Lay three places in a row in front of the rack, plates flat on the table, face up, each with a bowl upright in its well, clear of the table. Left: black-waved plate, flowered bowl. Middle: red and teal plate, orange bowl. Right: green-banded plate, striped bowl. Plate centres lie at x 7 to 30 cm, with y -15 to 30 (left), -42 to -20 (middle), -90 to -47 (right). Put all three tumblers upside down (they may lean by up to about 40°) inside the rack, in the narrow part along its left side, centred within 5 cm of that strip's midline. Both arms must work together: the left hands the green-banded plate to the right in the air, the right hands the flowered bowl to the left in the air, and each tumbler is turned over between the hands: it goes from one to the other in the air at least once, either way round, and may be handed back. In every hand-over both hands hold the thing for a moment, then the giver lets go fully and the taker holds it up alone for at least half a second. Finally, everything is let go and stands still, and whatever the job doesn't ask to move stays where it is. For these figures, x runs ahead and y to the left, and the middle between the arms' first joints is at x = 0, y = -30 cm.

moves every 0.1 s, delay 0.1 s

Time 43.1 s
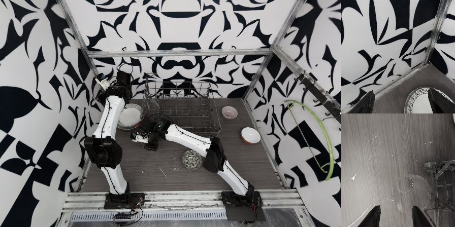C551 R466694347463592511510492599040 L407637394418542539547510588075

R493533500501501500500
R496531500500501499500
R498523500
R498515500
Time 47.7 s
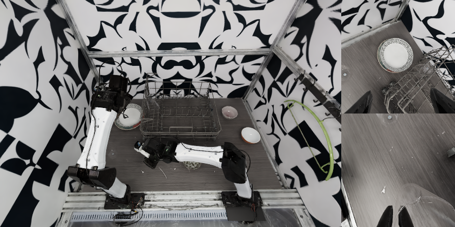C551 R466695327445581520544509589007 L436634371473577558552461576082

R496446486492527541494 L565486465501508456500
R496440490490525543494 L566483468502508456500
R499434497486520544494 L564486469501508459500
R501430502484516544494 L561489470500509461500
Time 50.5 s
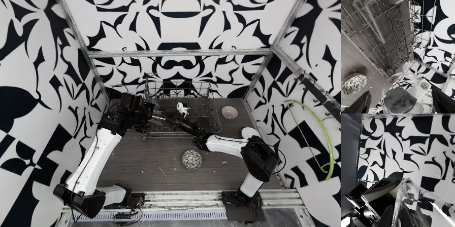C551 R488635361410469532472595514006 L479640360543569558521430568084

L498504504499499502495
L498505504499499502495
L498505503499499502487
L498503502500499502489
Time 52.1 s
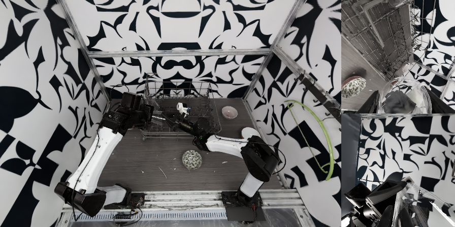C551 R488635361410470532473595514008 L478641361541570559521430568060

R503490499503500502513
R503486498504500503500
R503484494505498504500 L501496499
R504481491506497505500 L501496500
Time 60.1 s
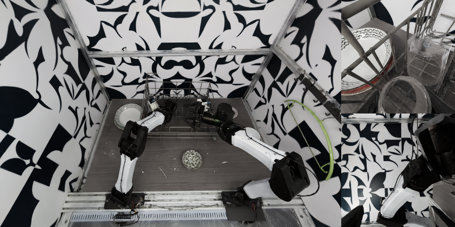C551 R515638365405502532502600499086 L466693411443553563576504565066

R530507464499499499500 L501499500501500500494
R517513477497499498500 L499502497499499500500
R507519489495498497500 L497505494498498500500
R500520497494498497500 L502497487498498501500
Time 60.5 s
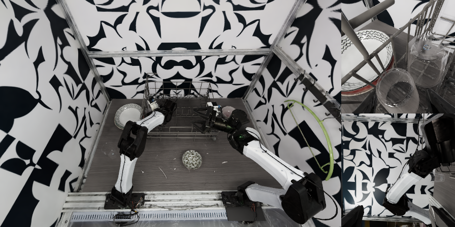C551 R524634356406498533500600504086 L465692411442552563575504566066

R499521499493498497500 L509490481498498502500
R499521500494499497500 L514478479500499505500
R499521500494499497500 L519468480502500507500
R499518500494499497500 L522458486502502507500
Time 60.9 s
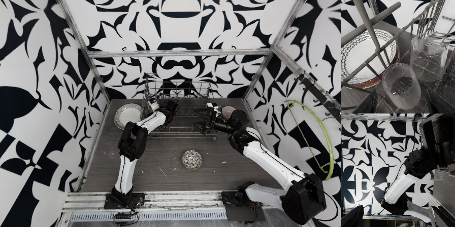C551 R524636355405499532500600503086 L467689406440551562574507567066

R499511500496500498500 L521452490502504507500
R499506500 L519448498500505504500
R500502500 L516448504498507503500
L511453510495507501500
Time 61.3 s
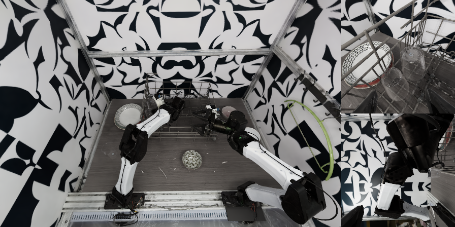C551 R524639355405503531502600498086 L475672405441545567577505564066

L508464513491508500500
L506481511485511499500
L507500511480513499500
L494508500475515498500
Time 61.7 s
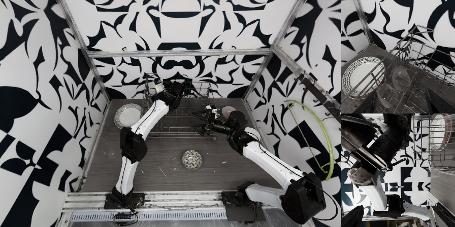C551 R524640355405503531503600498086 L478649409448545573581498559066

L485505490474516496500
L468505468472516496492
L457500451471516496492
L452498436472515495490
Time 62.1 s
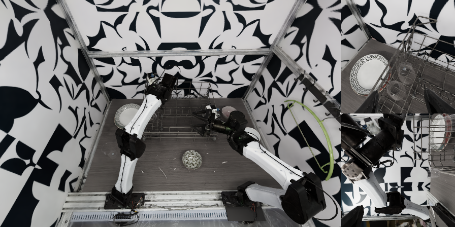C551 R524640355405503531503600498086 L469647406457560567586506550061

L453497432474515494494
L457511434474515493490
L460524438472515492493
L461536444472514491489
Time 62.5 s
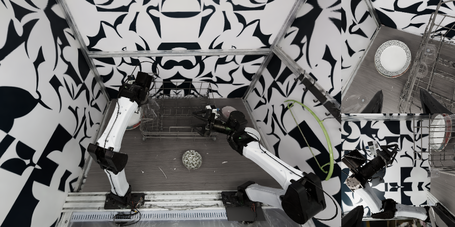C551 R524640355405503531503600498086 L449640385465575557590511541049

L462542448473513489492
L465552452474511487500
L468557457475509486500
L473567464476507484500
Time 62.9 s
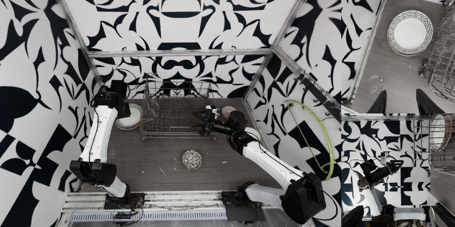C551 R524640355405503531503600498086 L431650367473588538593513536040

L476573470478505483500
L481577474479503482500
L484576478481501482500
L491563485485500484500
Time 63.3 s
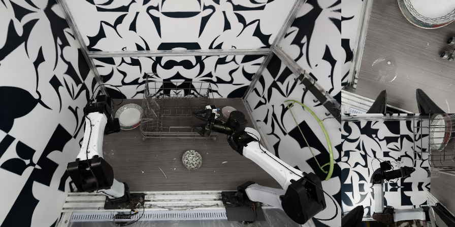C551 R524640355405503531503600498086 L419672353484598513593510535040

L496555489486500486500
L502538497491501489500
L506524501495501492500
L508514502497501493500
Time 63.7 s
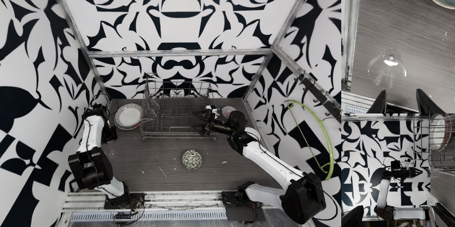C551 R524640355405503531503600498086 L414685349491600502593507536040

L508512502498501493500
L508512501497501493500
L508512500497501494500
L507511499497501495500
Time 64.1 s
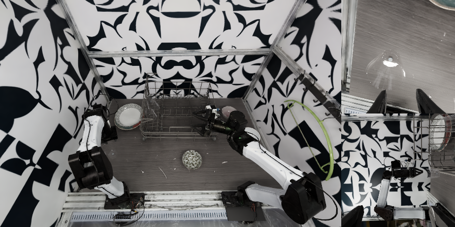C551 R524640355405503531503600498086 L415686350493600502593506536040

L505508499497500496500
L503503500
hold
hold
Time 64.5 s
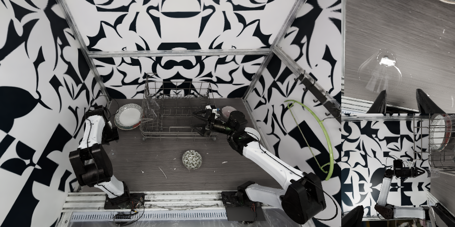C551 R524640355405503531503600498086 L416689350497600500594503535040

L499498499
L499498499
L499498499
L499498500
L499498500
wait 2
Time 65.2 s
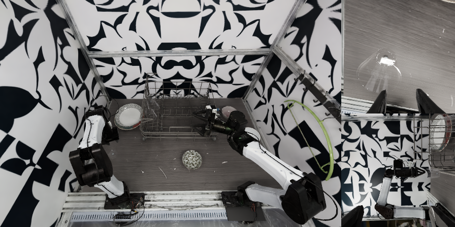C551 R524640355405503531503600498086 L416689350498600499594503535040

hold
hold
hold
L499514501502500501500
L497528503504500502500
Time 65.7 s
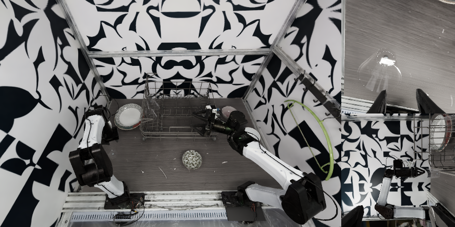C551 R524640355405503531503600498086 L416689350497600500593503535040

L498536502504500501500
L498534503505500501500
L498528503504500501500
L500528499502501501500
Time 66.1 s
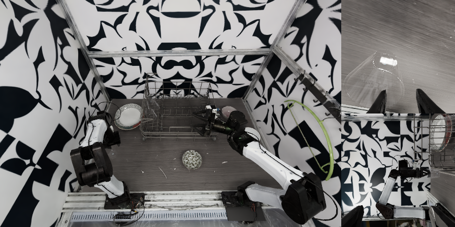C551 R524639355405503531503600498086 L416699348498600498593503536040

L500520499
L500512500
L499506503502501501490
L500506501501501500490
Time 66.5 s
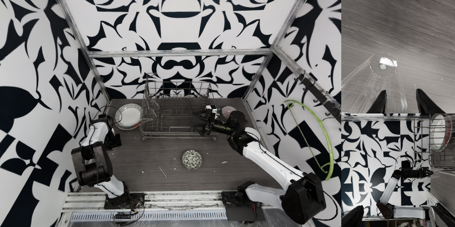C551 R524639355405503531503600498086 L416703348497600499593503536038

L501506500501501500482
L501506499500501500487
L501505499500500500485
L500503500500500500491
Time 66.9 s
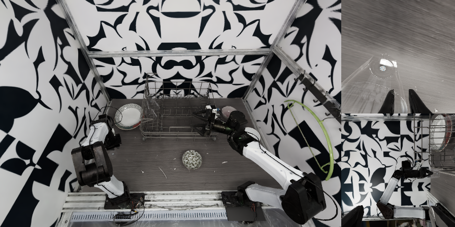C551 R524639355405503531503600498086 L416704348497600500593503536016

L500502500500500500492
hold
L501502499500500500493
L501502499499500500494
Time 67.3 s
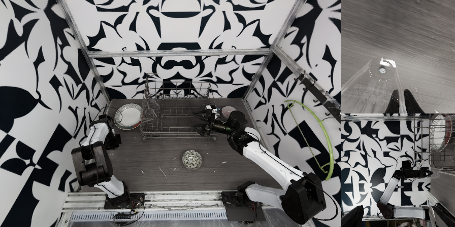C551 R524639355405503531503600498086 L416704348497600500593503535006

L503502492496500499494
L505502485493500498495
L505488487494500498495
L505473488495500498495
L503462494498500499495
